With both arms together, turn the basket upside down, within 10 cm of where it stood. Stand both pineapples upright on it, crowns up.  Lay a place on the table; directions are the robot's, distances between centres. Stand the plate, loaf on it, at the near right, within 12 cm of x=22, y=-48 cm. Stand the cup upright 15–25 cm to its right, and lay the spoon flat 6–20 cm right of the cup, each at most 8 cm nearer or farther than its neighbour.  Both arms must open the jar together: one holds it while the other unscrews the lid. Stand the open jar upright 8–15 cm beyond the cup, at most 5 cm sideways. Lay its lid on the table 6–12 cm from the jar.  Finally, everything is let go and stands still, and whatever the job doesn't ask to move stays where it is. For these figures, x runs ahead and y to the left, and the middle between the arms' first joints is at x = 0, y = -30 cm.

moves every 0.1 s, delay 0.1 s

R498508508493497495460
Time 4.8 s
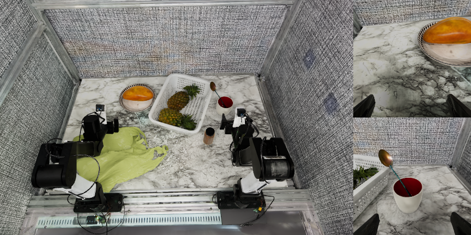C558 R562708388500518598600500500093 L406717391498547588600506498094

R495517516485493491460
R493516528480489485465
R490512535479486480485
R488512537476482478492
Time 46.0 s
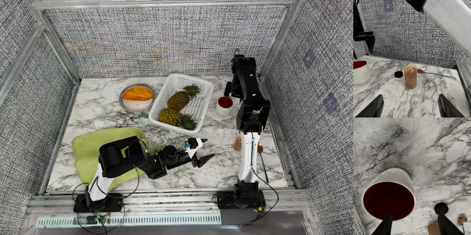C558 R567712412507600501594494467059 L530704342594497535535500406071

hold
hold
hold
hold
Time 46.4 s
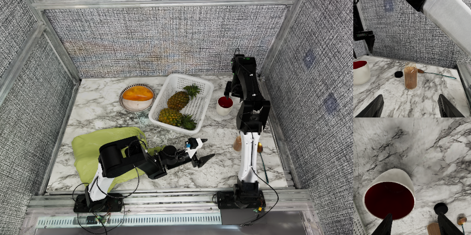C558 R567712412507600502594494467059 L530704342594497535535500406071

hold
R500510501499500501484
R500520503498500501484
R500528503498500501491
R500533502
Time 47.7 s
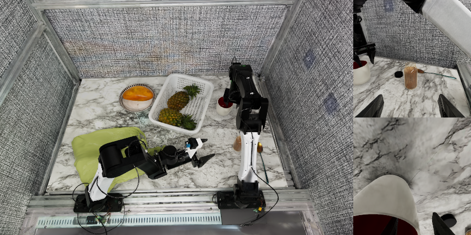C558 R567725412507600497594492467044 L530704342594497535535500406071

R499502500
R499502500
R499502499
hold
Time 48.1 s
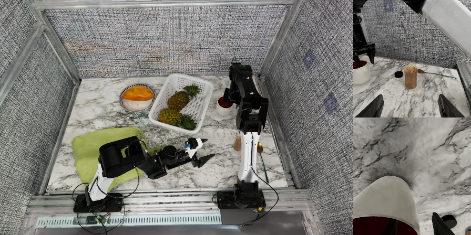C558 R567725412507600497594493467044 L530704342594497535535500406071

hold
R499498501
R499497501
R499497500
R500497500
R500497500
R500497500
R500497500
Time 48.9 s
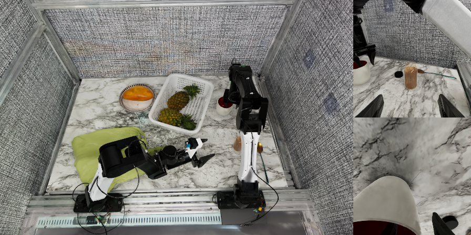C558 R567726412506600497594493467044 L530704342594497535535500406071

R500497500
R500498500
R500498500
R500498500
R500498500
R500498500
R500498500
R500498500
R500498500
R500498500500500500460
R500498500500500500460
R501498500500500500477
R500498500500500500495
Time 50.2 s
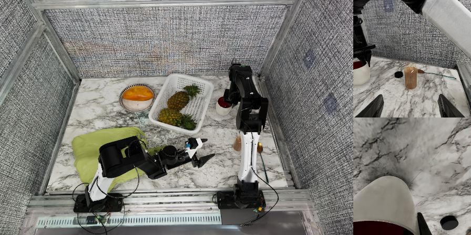C558 R567726412506600497594493467006 L530703342594497535535500406071

R500498500500500500495
R500498501500500500495
R500498501
R500498502
R500498503
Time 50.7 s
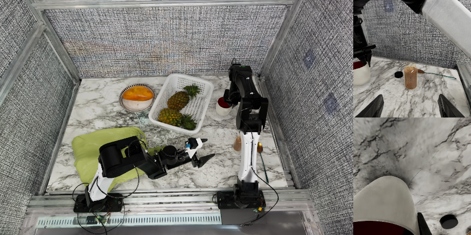C558 R567726411506600496594493467006 L530703342594497535535500406071

R500499503
R500500502
hold
hold
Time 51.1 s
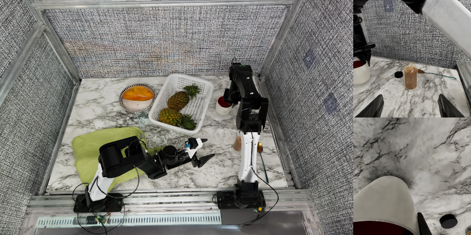C558 R567725412506600497594493467006 L530703342594497535535500406071

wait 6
R500492499
R500482497
R503469494502499500495
R506462490502499499495
R514456479502497498495
R523445472504497497495
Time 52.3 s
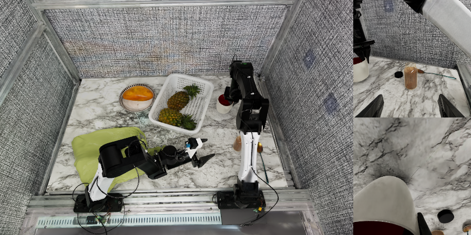C558 R567719410506600497594493468006 L530703342594497535535500406071

R534439461505496497495
R541440452504495496495
R543449442502494496495
R541458435500494496495
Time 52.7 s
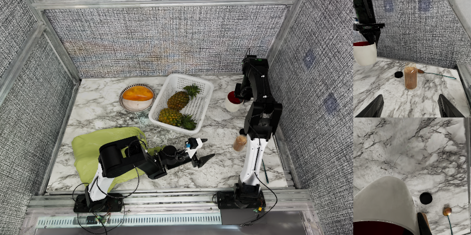C558 R577703401507600504595494469006 L530703342594497535535500406071

R535469427499495498495
R530475423499496500495
R524483419499497502495
R520489419499499504495
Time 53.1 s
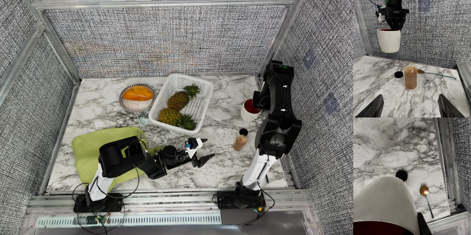C558 R590692378509600503595492469006 L530703342594497535535500406071

R514497419499499505495
R509503420499500506495
R501512424498499505495
R495519429499499504495
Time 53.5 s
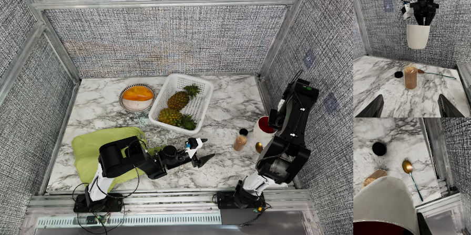C558 R597690350507600502593494464006 L530703342594497535535500406071

R482531448499497502495
R473539465500496500495
R468544484500495499495
R469545496501496498495
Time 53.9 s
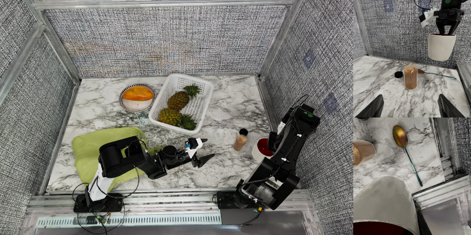C558 R591699331505600499593495464006 L530703342594497535535500406071

R476543502501499497495
R481542503502502497495
R490539503502504497495
R495536503502504498495
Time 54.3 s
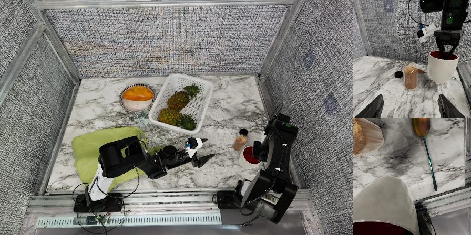C558 R582712330505600498595495470006 L530703342594497535535500406071

R500531502501504498495
R501528502501503498495
R500523500500502499495
R499520498498502500495
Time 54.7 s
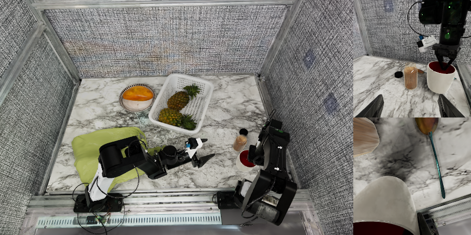C558 R581721329506600499595494468006 L530703342594497535535500406071

R499514497
R499511497
R498508496
R498507496
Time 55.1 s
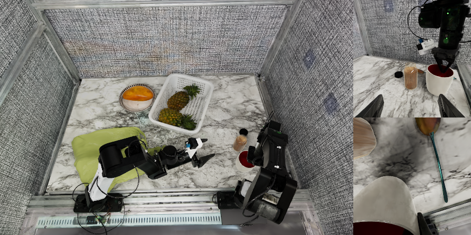C558 R581723330507600499594494467006 L530703342594497535535500406071

R498508495
R498508494
R498506495
R499503497
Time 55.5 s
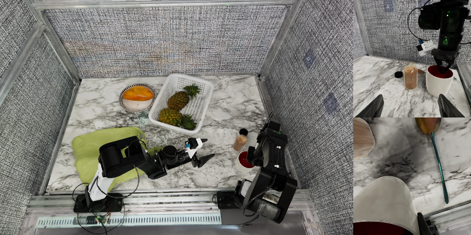C558 R581724330506600498594493467006 L530703342594497535535500406071

hold
hold
hold
R499500499500500500539
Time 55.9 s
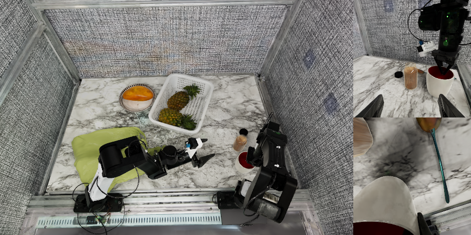C558 R581725329506600498594493466006 L530703342594497535535500406071

R499500499500500500539
R499500499500500500527
R500500499
hold
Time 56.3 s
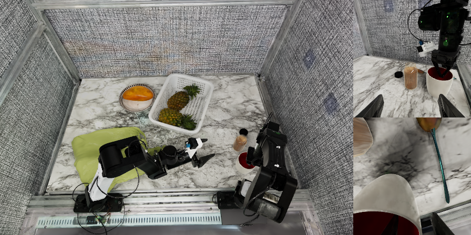C558 R581725329506600498594493466043 L530703342594497535535500406071

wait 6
R498491497499499501500 L487503504504502506463
R496482494497499501500 L474507509507505512463
R495472494497500501500 L455507518511506518480
R496465498 L445506525514506521500
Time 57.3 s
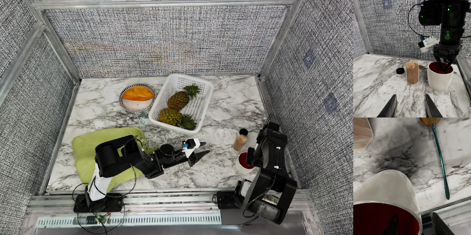C558 R580723328506600496594493467044 L524704344594501533533505406035

R496460499 L437508526516507525500
R496457497 L432514525517509529500
R495458494501500500500 L429521526516509532500
R495461492503500499500 L427526527514509534500
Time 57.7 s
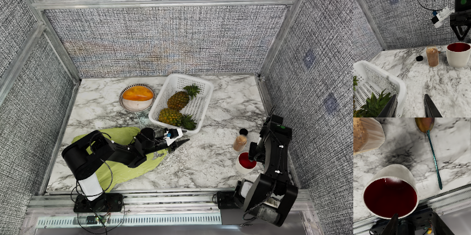C558 R579711329506600498594493467044 L502700357592514536531528409035

R495468491504500499500 L428534526511508536500
R496474493504500499500 L429536526509507537500
R498483497 L431533531509506538500
R499490500 L431530533508505538500
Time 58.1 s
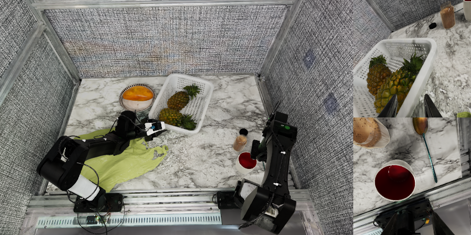C558 R578702327508600503594493467044 L477705372583537541520550416035

R500494502 L432531535507504538500
R500494503 L432535535505503539500
R501494503 L432542537503501540500
R501494504 L431545538502499541500
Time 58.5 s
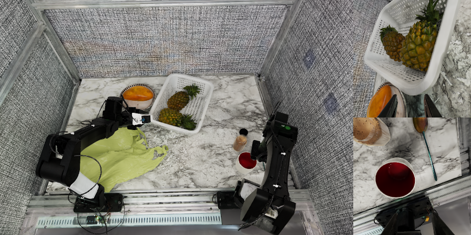C558 R578701326508600502594493467044 L456708387566557550502564423035

R501494504 L435541536501499538500
R501496504 L440535535502499534500
R500498502 L448529530501499529500
L455525525500499525500
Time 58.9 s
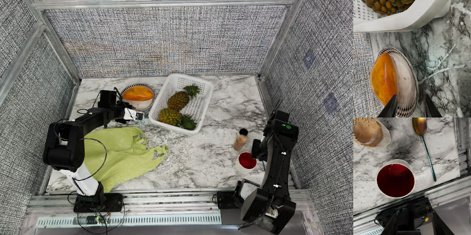C558 R578700327508600503594493467044 L437718401541573555482566427035

L466521519499500519500
L474518514498500514500
L483515507497500509500
L490512502496500505500
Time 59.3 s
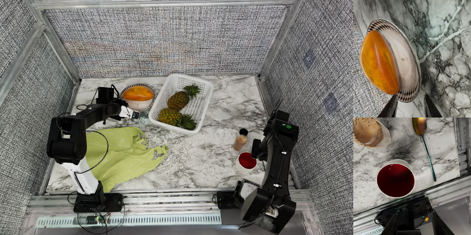C558 R578700327508600503594493467044 L427722407527577558471564429035

L494510500496500503500
L496509499496500502500
L496509499496500501500
L497509499496500501500
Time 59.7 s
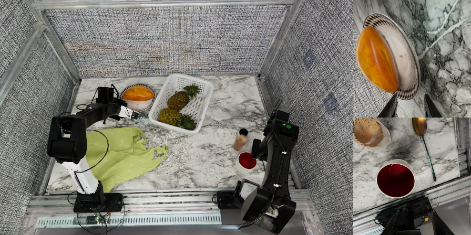C558 R578700327508600503594493467044 L426722408524578558469563429035

L497508498496500501500
L498506498497500500500
L499503498
hold
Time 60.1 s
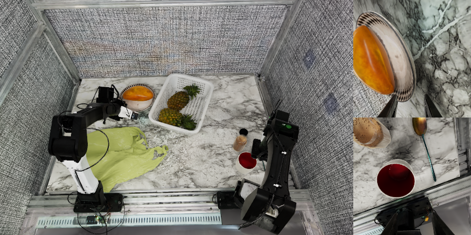C558 R578700327508600503594493467044 L425724408524580556468561427035

hold
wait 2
L503506506
L505513511
L507518514
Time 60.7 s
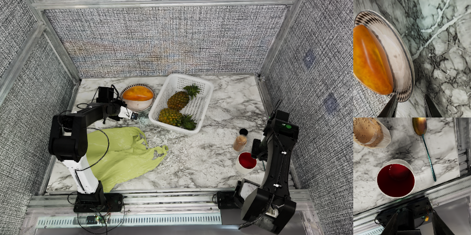C558 R578700327508600503594493467044 L425725408524580555468560426035

L509519515
L509514514
L508509515503499499500
L509506512503499499500
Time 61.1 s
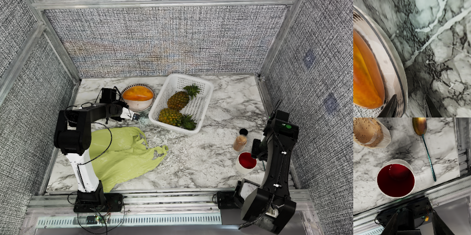C558 R578700327508600503594493467044 L425733411524581553468558425035

L509504510
L508502507
L507500505
L506498504
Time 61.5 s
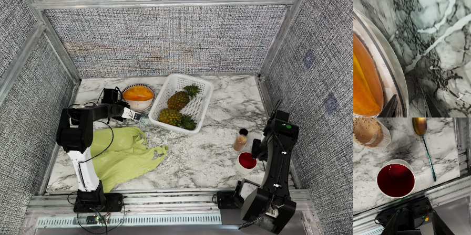C558 R578700327508600503594493467044 L426735413524581554469559425035

L506497504
L506498503
L505498503
L503499502
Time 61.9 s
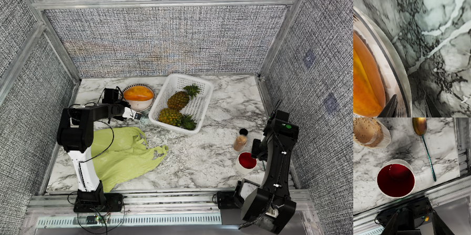C558 R578700327508600503594493467044 L427735414524580555469560426035

hold
hold
hold
hold
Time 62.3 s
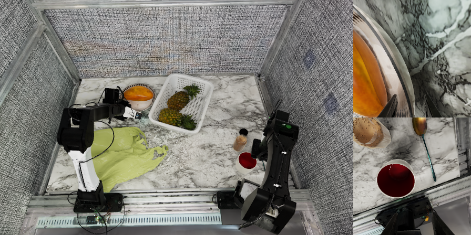C558 R578700327508600503594493467044 L427735414524580555469560426035

L500501499500501500465
L500500499500501500465
L500500499500501500487
L499500499500500500495
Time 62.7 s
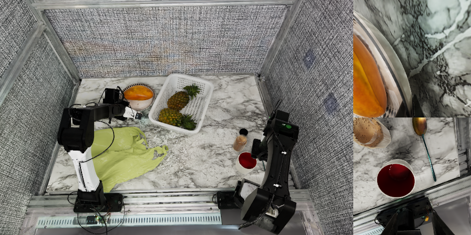C558 R578700327508600503594493467044 L427735414524580555469560426006

L499500499500500500495
L499500500500500500495
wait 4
L497493498499500500495
L495485497498500500495
L491476496
L489467496
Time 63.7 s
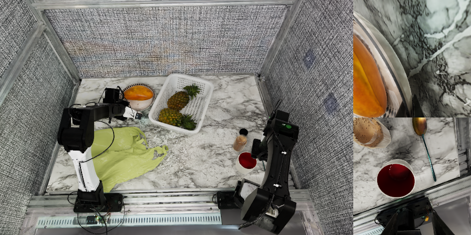C558 R578700327508600503594493467044 L427734414523581554468559426006

L486456494
L486445494
L491434493505500499495
L497423495509500499495
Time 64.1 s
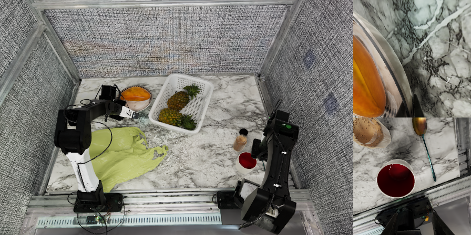C558 R578700327508600503594493467044 L423731409522586547469551420006

L504412495513501499495
L508404497517501500495
L513400494519500500495
L517401490519499500495
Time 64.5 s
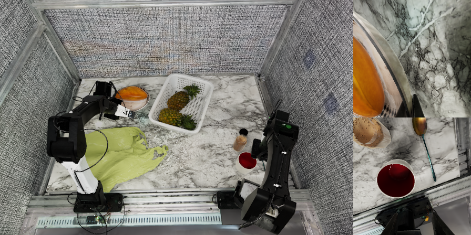C558 R578700327508600503594493467044 L422718402520588544469548418006

L524406480518501499495
L527412473517502498495
L529424465516504497495
L531435459515506497495
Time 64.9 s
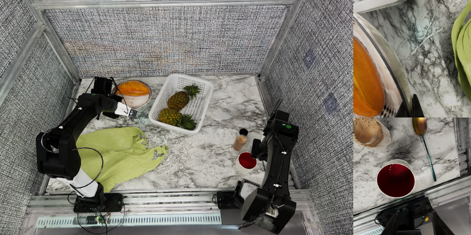C558 R578700327508600503594493467044 L429700392519585549466552422006

L532451453513508497495
L533466448510509497495
L532477448509510497495
L532481449509510496495
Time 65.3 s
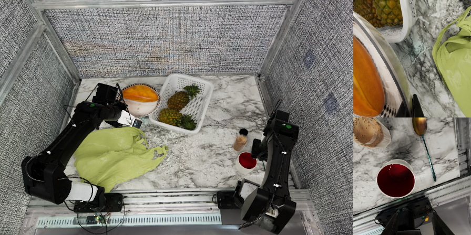C558 R578700327508600503594493467044 L439691374524584549457554427006

L532483452510511495495
L532484454510511494495
L533486456510511493495
L534489457509510492495
